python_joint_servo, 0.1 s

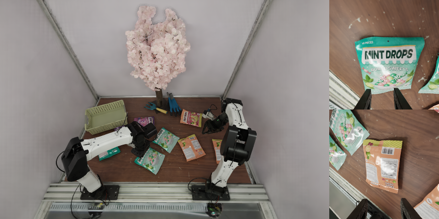R joints -16 106 92 -90 -26 -38, 301 -313 144, -9 49 -87, 29 -82 -49, 47. L joints -51 96 75 -69 0 -112, 187 73 100, -1 0 -100, 87 -49 -1, 31. Camera -125 -71 871, 65 2 -76, 1 -100 -2
right.servo_j([-0.277, 1.843, 1.602, -1.572, -0.459, -0.661])
right.gripper.move(0.047)
left.servo_j([-0.896, 1.683, 1.318, -1.209, 0.006, -1.951])
left.gripper.move(0.031)

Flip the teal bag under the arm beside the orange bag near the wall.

right.servo_j([-0.367, 2.011, 1.552, -1.627, -0.662, -0.981])
right.gripper.move(0.046)
left.servo_j([-0.894, 1.683, 1.312, -1.204, 0.006, -1.951])
left.gripper.move(0.030)
